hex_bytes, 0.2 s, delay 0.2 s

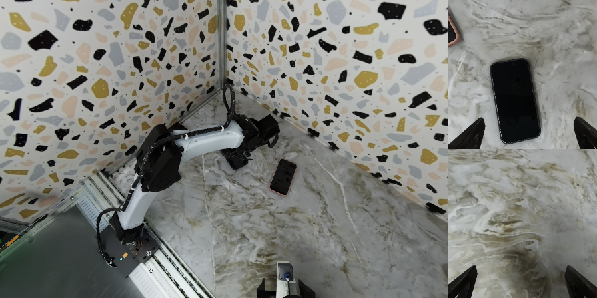R 161 682 -27, 13 77 62, 99 -14 -2, 93. L 54 674 428, -11 85 51, 93 -10 35, 93. Camera 769, 0 86 51, 100 0 0

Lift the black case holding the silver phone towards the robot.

8227128138B07767760007C082489886D74078F000
